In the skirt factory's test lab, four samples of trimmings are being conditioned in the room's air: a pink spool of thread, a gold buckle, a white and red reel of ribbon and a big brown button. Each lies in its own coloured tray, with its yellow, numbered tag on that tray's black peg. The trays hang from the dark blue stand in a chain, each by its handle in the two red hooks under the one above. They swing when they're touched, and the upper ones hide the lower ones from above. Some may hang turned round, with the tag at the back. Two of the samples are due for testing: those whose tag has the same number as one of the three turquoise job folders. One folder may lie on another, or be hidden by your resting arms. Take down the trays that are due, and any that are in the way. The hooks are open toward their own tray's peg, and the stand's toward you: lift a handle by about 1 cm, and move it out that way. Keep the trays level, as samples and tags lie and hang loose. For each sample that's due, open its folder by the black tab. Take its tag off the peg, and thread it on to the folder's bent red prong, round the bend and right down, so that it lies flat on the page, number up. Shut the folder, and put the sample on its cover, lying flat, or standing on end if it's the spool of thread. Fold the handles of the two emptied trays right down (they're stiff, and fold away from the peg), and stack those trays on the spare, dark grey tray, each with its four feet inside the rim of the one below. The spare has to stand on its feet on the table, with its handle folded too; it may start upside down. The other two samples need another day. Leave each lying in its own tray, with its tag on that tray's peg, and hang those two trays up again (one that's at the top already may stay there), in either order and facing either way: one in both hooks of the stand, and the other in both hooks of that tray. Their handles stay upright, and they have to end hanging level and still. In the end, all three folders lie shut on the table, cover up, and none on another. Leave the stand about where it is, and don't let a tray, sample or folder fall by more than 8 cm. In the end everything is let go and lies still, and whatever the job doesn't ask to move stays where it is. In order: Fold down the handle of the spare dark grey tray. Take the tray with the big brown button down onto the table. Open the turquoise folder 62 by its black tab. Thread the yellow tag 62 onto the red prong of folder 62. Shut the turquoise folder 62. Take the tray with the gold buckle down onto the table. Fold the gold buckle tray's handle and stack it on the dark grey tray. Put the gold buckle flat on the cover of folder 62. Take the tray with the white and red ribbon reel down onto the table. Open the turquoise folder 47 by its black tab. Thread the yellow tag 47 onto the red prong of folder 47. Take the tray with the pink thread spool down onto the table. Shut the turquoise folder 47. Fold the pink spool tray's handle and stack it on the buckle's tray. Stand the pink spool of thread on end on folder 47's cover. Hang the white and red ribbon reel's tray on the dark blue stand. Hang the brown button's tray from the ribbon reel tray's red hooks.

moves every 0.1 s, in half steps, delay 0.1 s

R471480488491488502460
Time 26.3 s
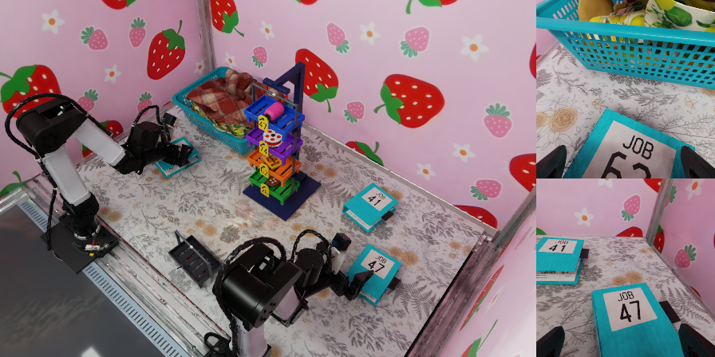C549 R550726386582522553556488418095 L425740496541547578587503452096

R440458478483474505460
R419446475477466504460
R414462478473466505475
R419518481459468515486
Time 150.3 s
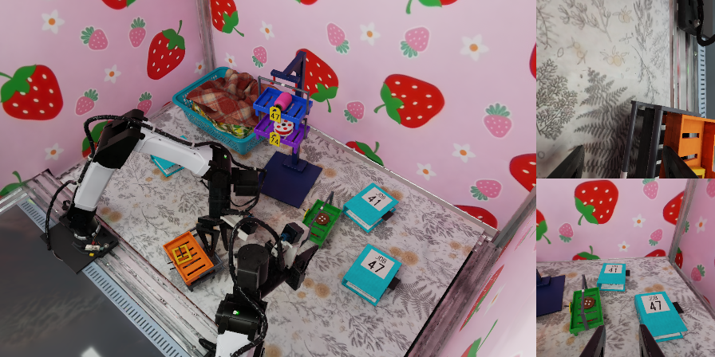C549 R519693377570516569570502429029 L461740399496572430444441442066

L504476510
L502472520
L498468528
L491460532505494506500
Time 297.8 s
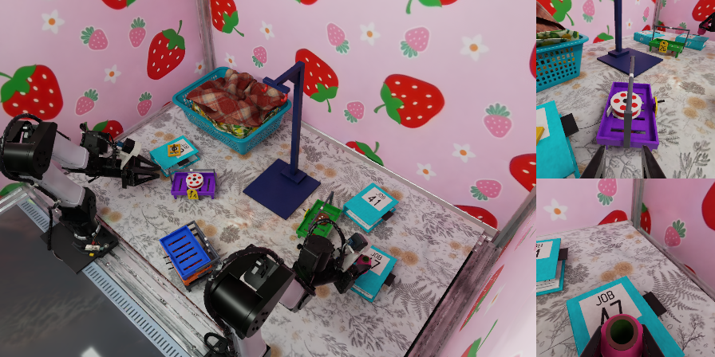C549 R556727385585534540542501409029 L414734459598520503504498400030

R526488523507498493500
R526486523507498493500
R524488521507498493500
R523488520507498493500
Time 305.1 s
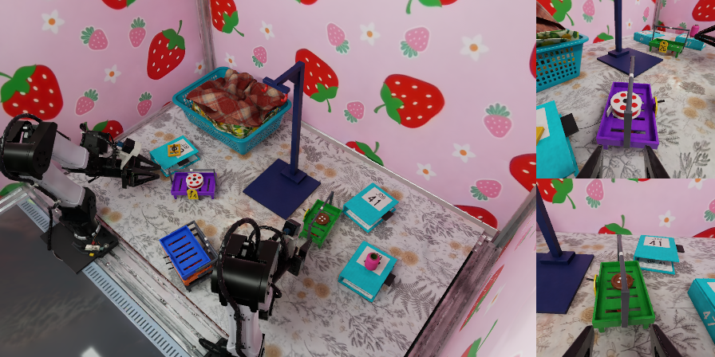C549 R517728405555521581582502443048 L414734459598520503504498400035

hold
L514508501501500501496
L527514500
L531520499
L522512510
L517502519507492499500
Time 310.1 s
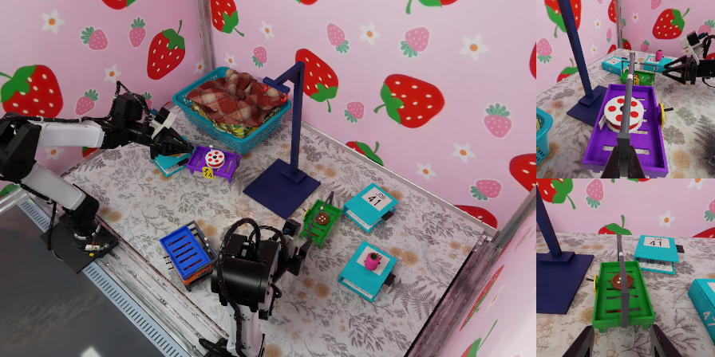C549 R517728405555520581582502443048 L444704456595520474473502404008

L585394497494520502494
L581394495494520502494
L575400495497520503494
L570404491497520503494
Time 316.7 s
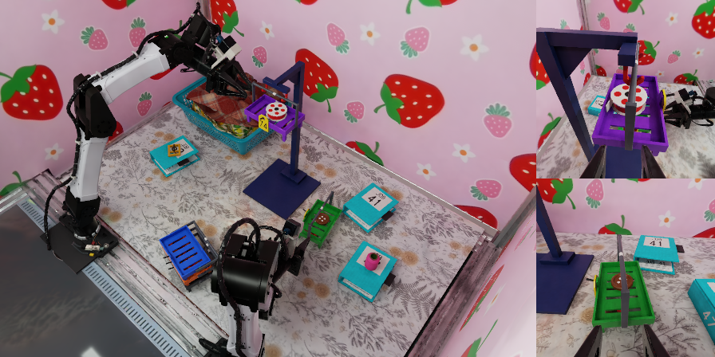C549 R517728405555520581582502443035 L481666468581522445444497417030

L443484499500488494500
L460486503502488493500
L470496508499488496500
L479500516500488497500
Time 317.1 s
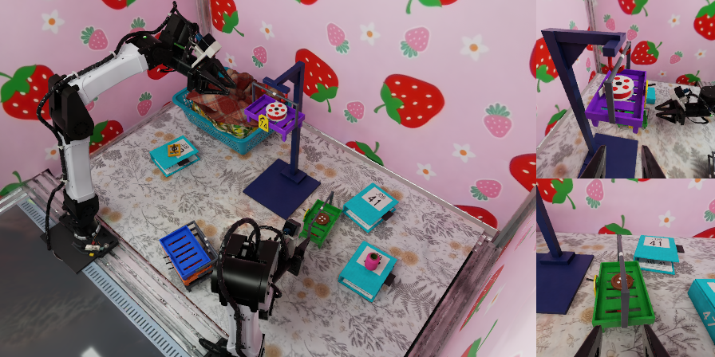C549 R517728405555520581582502443035 L471663467584522450449498414030

L483502517499488499500
L486504515499488499500
L486502515499488499500
L485500513499488499500
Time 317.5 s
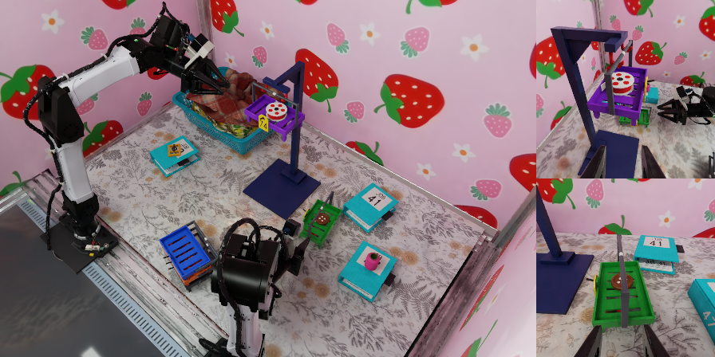C549 R517728405555520581582502443035 L467664467587521455454498411030

L486498515500488497500
L492500515499492499500
L499500514
L503502513
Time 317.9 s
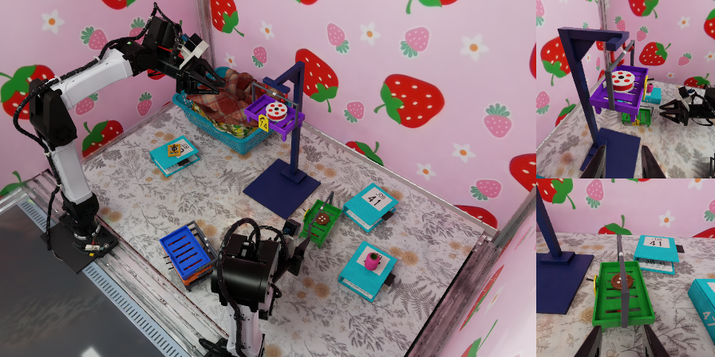C549 R517728405555520581582502443035 L465663468588521458457499410030

L503504513
L503504513
L503504513
L504504510
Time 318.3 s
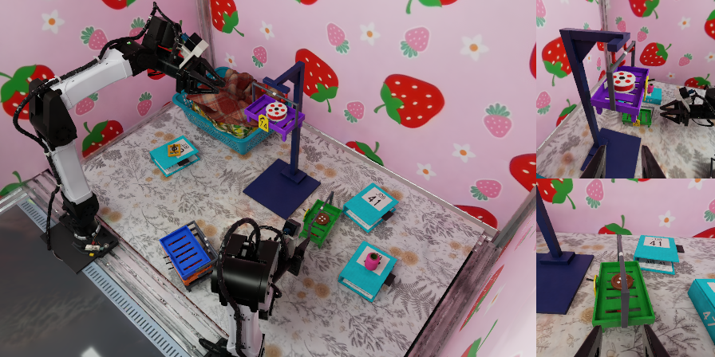C549 R517728405555520581582502443035 L465663468589520458458499409030

L504506507
L504508504
L503508503
L503510503
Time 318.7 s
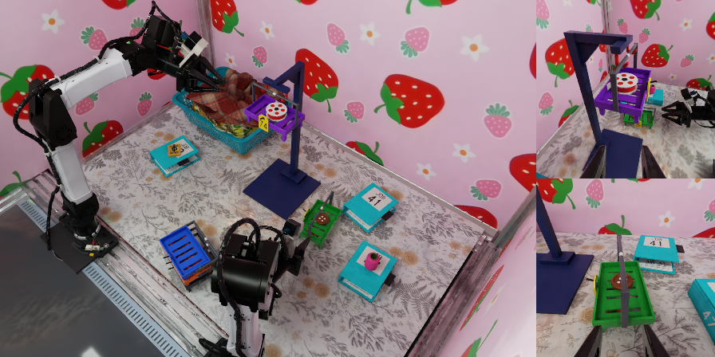C549 R517728405555520581582502443035 L465662469589520459458500409030

L503508503
L501508501
L501506501
L501506501
L501504501
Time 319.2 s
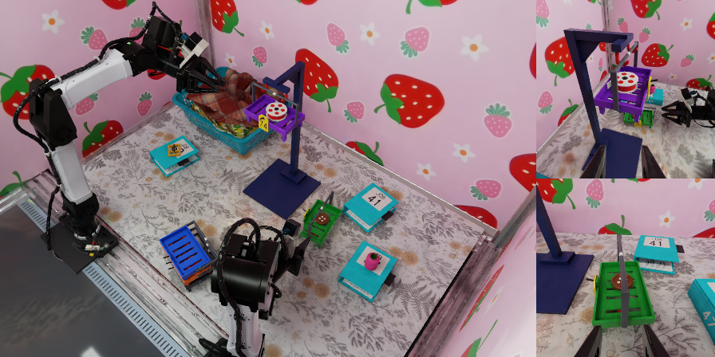C549 R517728405555520581582502443035 L466663469589520459458499409030

hold
hold
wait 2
R509508510500500500495
R514514519500500500495
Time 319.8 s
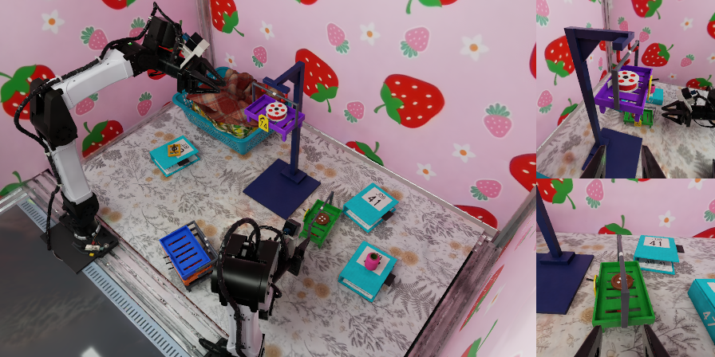C549 R517729405556521580582502443033 L466663469589520459458498409030

R518516527
R510500523507498499500
R507490520509498498500
R506488519510498496500
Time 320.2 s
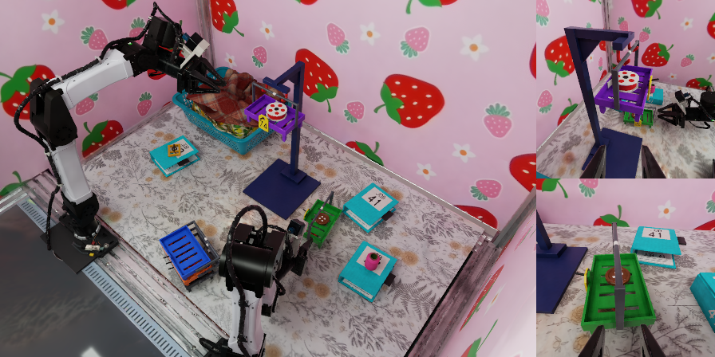C549 R520733407556524579581502442031 L466663469589520459458498409030

R510490520509498498500
R509494519507496499500
R509492519506496498500
R506494519506496498500
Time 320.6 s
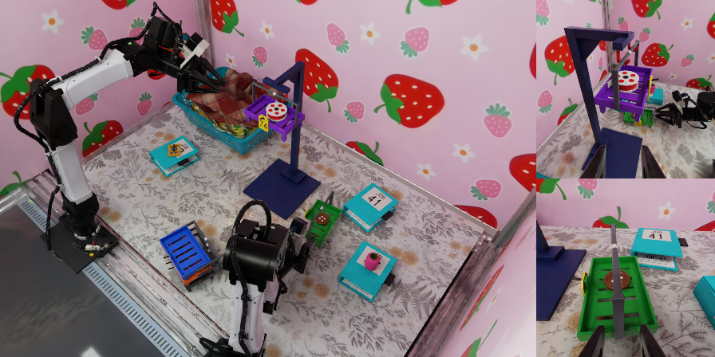C549 R522734409557523579581502441031 L466663469589520459458498409030

R503496516506496498500
R499492511506496498500
R499488508506498498500
R498486507506498498500
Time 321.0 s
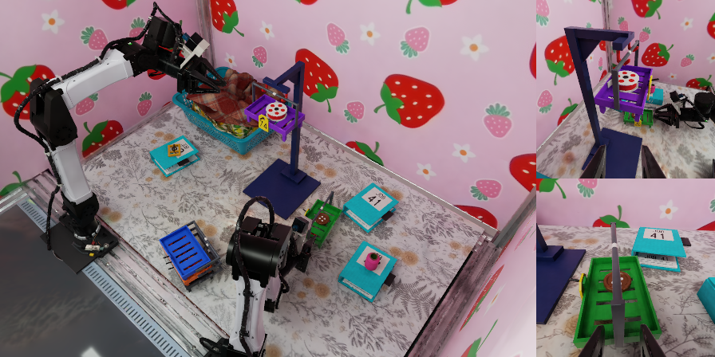C549 R523735410556523579581502442031 L466663469589520459458498409030

R498486507506498498500
R498488507506498498500
R498488507506498498500
R498492504
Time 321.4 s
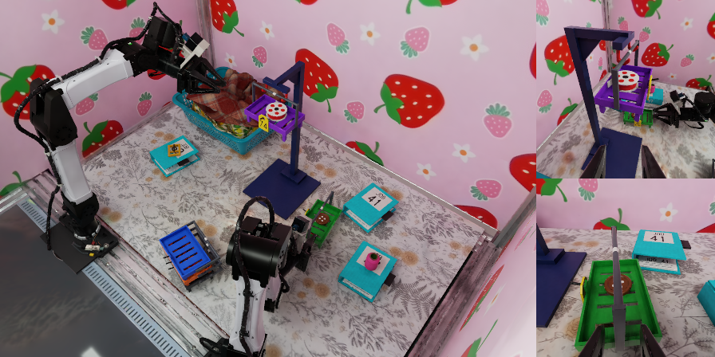C549 R523734411556521580581503442031 L466663469589520459458498409030

R497498503
hold
hold
hold
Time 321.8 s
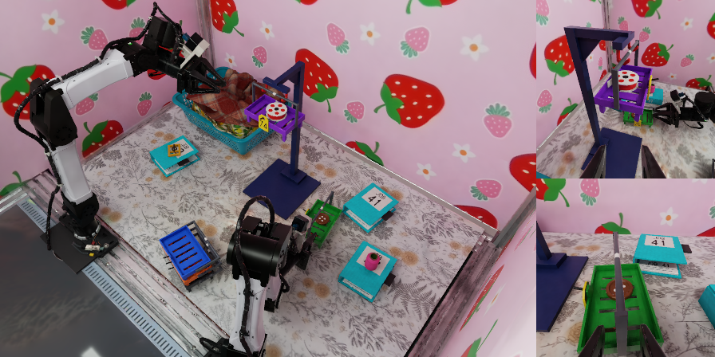C549 R523733411556520580582503442031 L466663469589520459458498409030

hold
hold
R501502499499500501469
R500500500500500500469
R500500500500500500489
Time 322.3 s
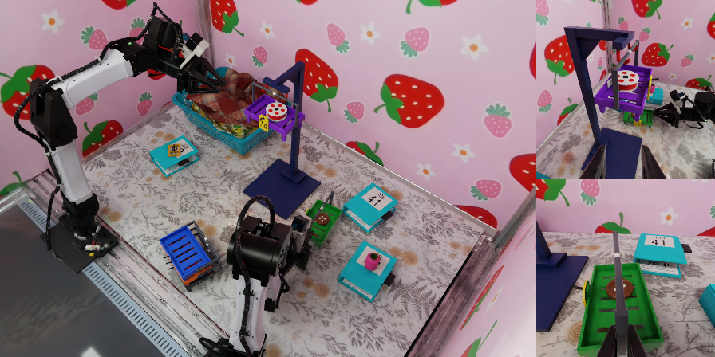C549 R523733411556520580582503442009 L466663469589520459458498409030

R500500500500500500493
R501500499500500500493
R500500500500500500493
R500482500
R500462500
R492446499500488500493
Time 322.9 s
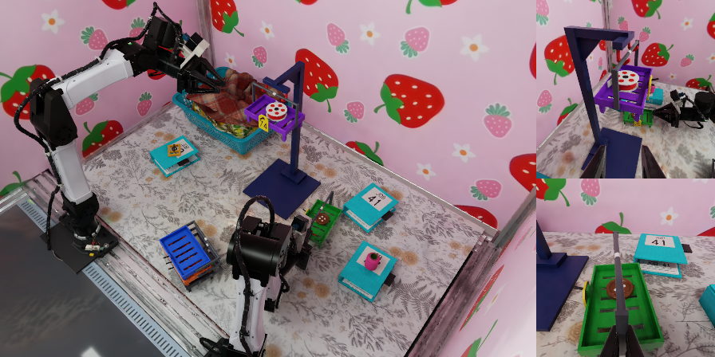C549 R523733411556520580582503443007 L466663469589520459458498409030

R483436502501478499493
R473450503500464500493
R463472501494454500493
R455488500492448499493
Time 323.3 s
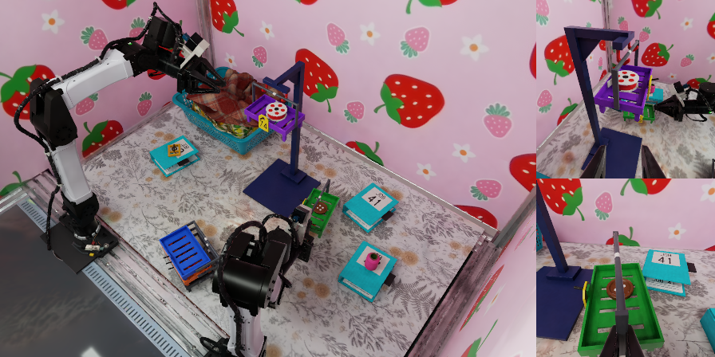C549 R521722412548517586587504451007 L466663469589520459458498409030

R446488502494442500493
R442480504497438500493
R439474503499438499493
R437464505501436499493
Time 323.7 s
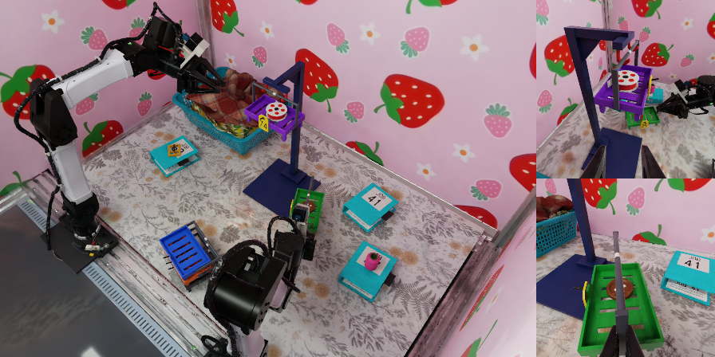C549 R516721411522522595597503476007 L466663469589520459458498409030

R437454510503436497493
R438444512506436498493
R437440510506436498493
R434440507503436497493
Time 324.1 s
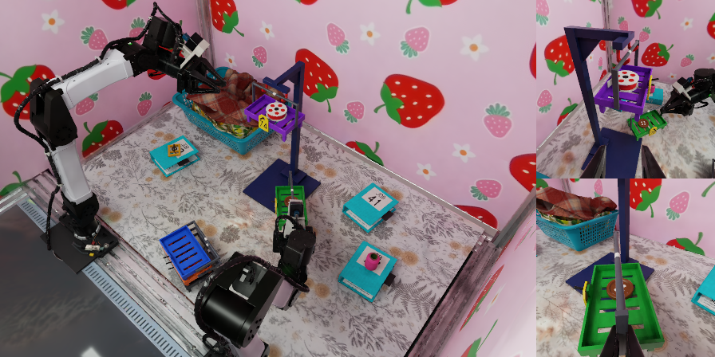C549 R510717412499522598600504501007 L466663469589520459458498409030

R435442505501436499493
R436444500501436499493
R437448495500436500493
R437452492499438501493
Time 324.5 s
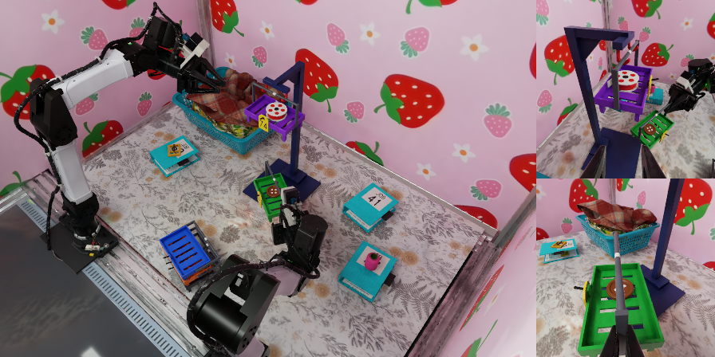C549 R503707414468520593595501532007 L466663469589520459458498409030

R435454490497438503493
R437456489497438505493
R437462489493438507493
R448460495491448508493
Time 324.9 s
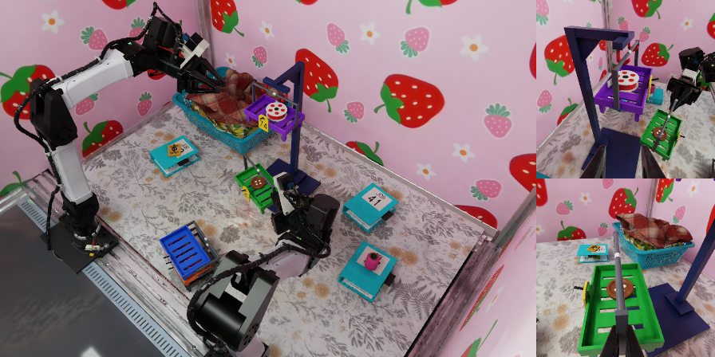C549 R498699416448520583585497553007 L466663469589520459458498409030

R455454500492458509493
R466456504492468512493
R475458508491476514493
R492468518491482514493
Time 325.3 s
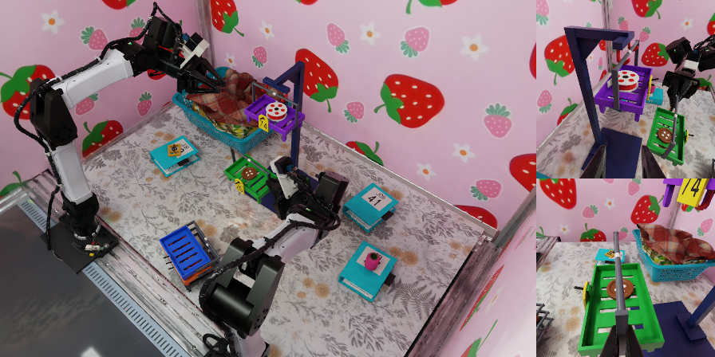C549 R496691420435521573574496567007 L466663469589520459458498409030

R503476527491484514493
R512484532492488512493
R518488535492488512493
R518488529494490511493
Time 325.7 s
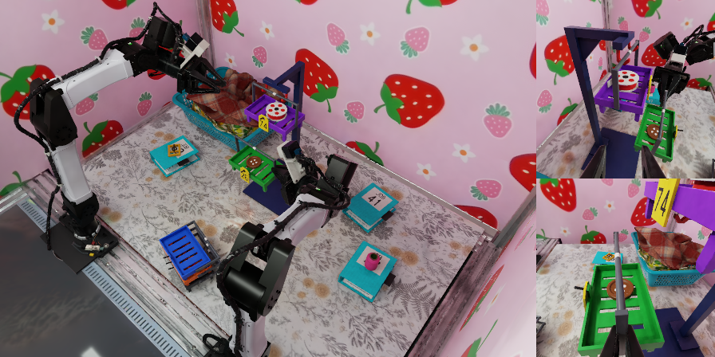C549 R501689428433522571572498569007 L466663469589520459458498409030

R516486524495490512493
R502488509495492512493
R500486503495492512493
R501486501495492512493
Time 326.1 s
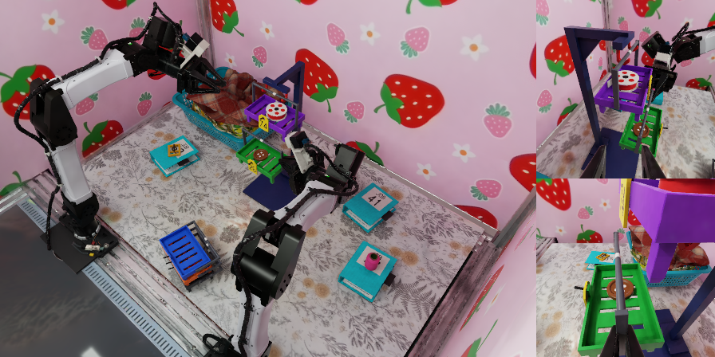C549 R504688434432523570571498570007 L466663469589520459458498409030

R504484504498492513493
R503486500498492513493
R500486497496492514493
R500482497498492513493
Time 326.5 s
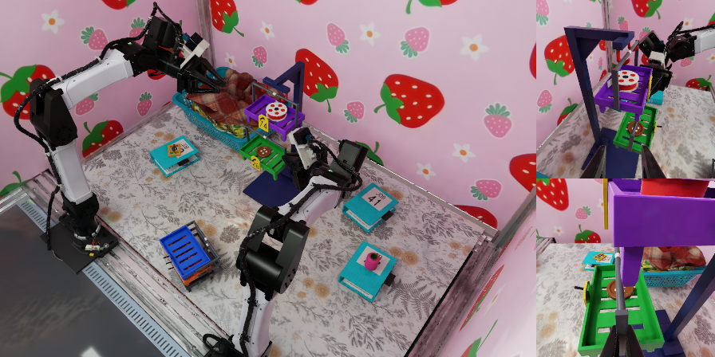C549 R507688437432523570571498570007 L466663469589520459458498409030

R497480497498492513493
R499480496496492511493
R496482493495492512493
R494486490495492512493
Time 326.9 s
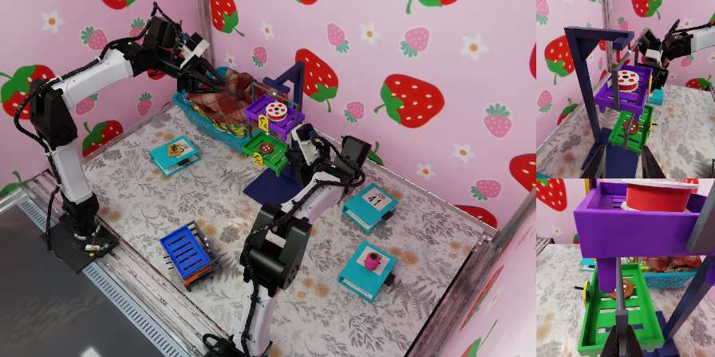C549 R508687439432523570571497570007 L466663469589520459458498409030

R488490484496494514493
R488490484496494514493
R488490484496494514493
R488492484496492514493
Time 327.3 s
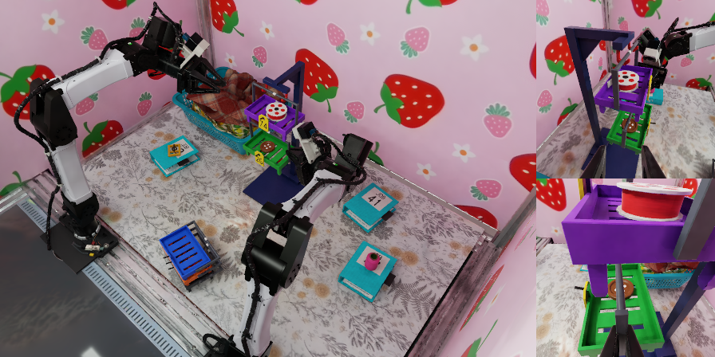C549 R508686439432522570571497571007 L466663469589520459458498409030

R488492484495494512493
R489494488495496510493
R493496493497498505493
R496496496
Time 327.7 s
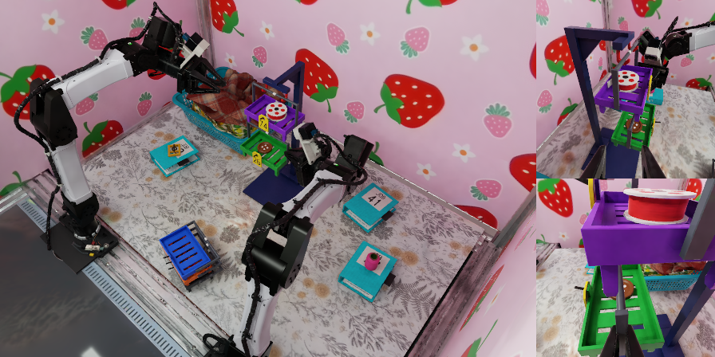C549 R507686437429520567569502572007 L466663469589520459458498409030

R497498497
hold
hold
hold
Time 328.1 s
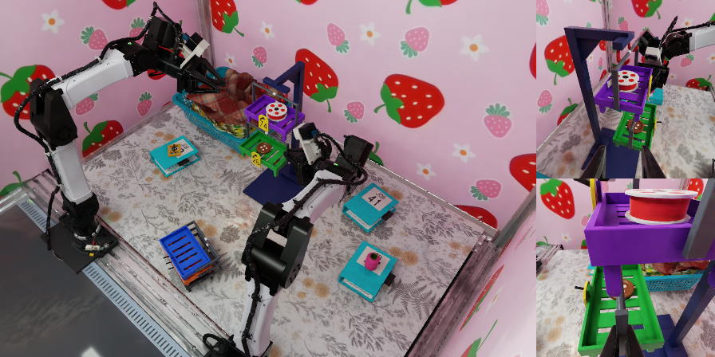C549 R507686437429520567569503572007 L466663469589520459458498409030

hold
R504488502
R507478505501498499493
R511468509
R515460514506498498493
R518472514
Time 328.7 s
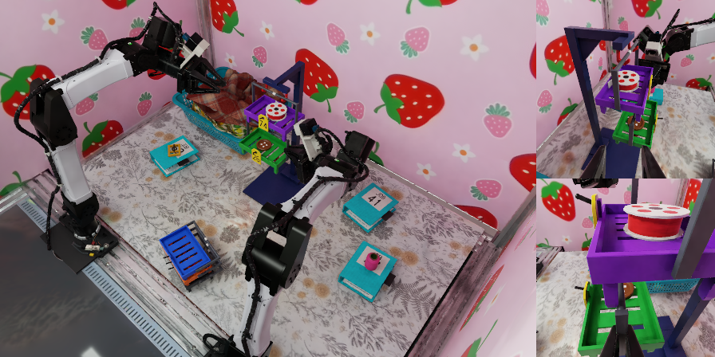C549 R508680437429519567569501573007 L466663469589520459458498409030

R516486515
R513500512
R509506510
R507506507
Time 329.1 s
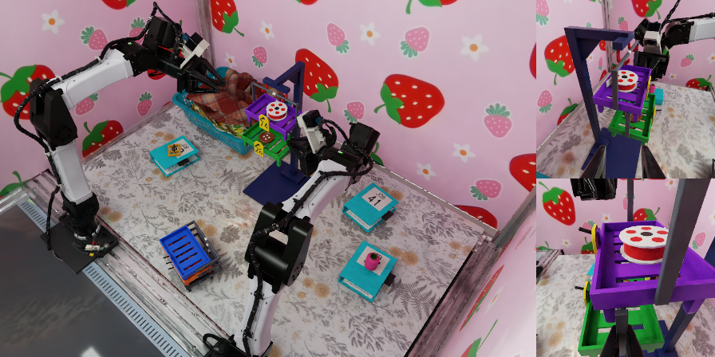C549 R509677438428519567569503573007 L466663469589520459458498409030

R508504509
R508506509
R508506509
R507506507
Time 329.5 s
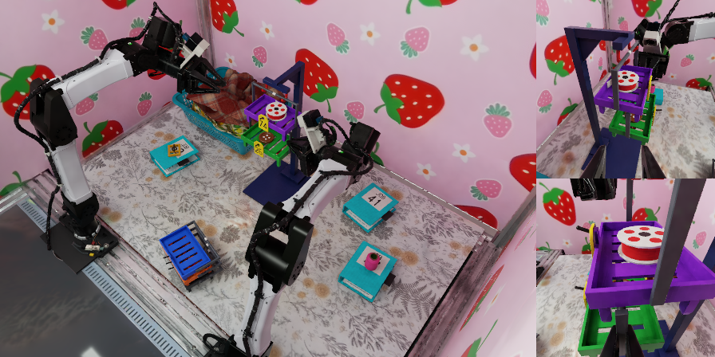C549 R509677438428519567569503573007 L466663469589520459458498409030

R504506504
hold
hold
hold
